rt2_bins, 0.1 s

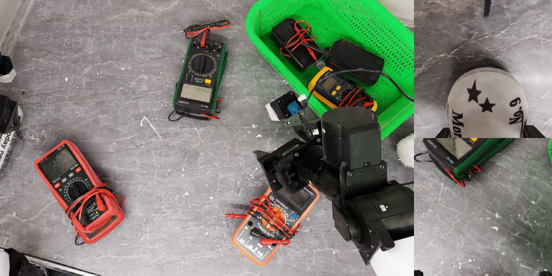R 347 -77 154, 44 48 -76, 73 -68 -1, 79. L 286 483 31, -1 0 -100, 4 -100 0, 51. Camera 153 3 750, 28 7 -96, 25 -97 0

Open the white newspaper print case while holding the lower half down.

0 128 128 128 128 128 128 29 128 128 128 128 128 128 225
